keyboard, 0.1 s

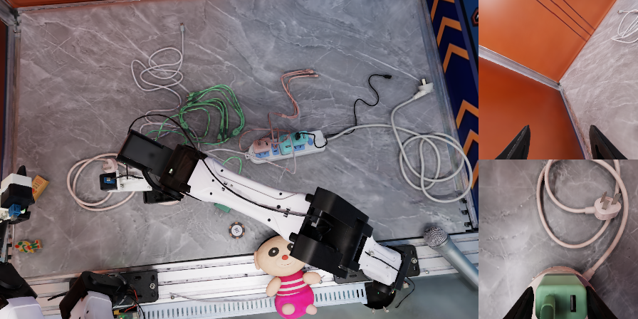R -201 701 73, -50 86 -8, -16 0 99, 50. L -419 536 84, -6 22 97, 56 81 -15, 59. Camera 768, 0 98 18, 100 0 0

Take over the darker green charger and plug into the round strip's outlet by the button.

R> d2 r4 z4
